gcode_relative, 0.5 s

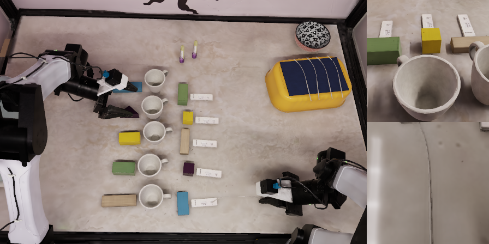R 138 -240 16, 5 68 -73, 100 -7 0, 15. L 397 118 73, -12 -90 -42, -99 14 0, 71. Camera -5 3 852, 40 -4 -92, -2 -100 3

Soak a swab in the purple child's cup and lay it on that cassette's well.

T1 G91 G1 X38.2 Y-26.0 Z49.1 A0.5 B-0.3 C-10.1 S15.3
T2 G91 G1 X0.0 Y0.0 Z0.0 A0.0 B0.0 C0.0 S71.3
